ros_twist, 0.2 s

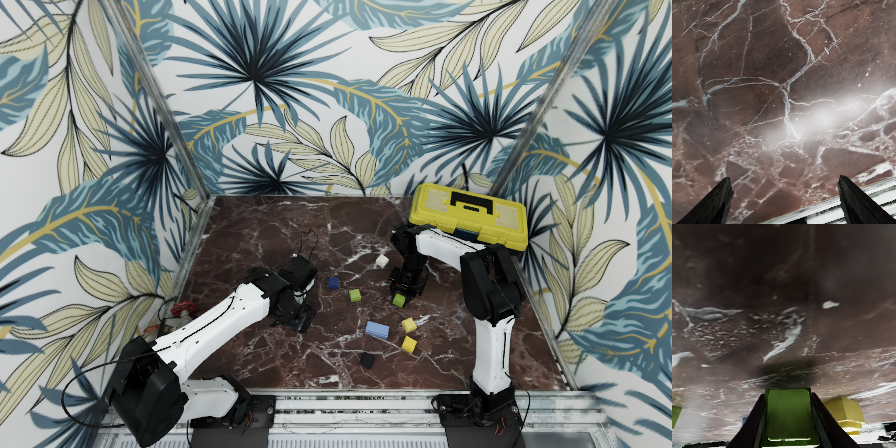R 286 -143 21, -34 18 -92, -49 -87 1, 31. L 197 164 110, 15 -6 -99, -43 -90 -1, 78. Camera -111 60 885, 63 -1 -78, -1 -100 1

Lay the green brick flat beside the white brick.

right_twist: {linear: {x: 0.001, y: 0.001, z: 0.103}, angular: {x: 0.00, y: 0.00, z: 0.00}}
right_gripper: {position: 0.014}
left_twist: {linear: {x: 0.000, y: 0.000, z: 0.000}, angular: {x: 0.00, y: 0.00, z: 0.00}}
left_gripper: {position: 0.078}
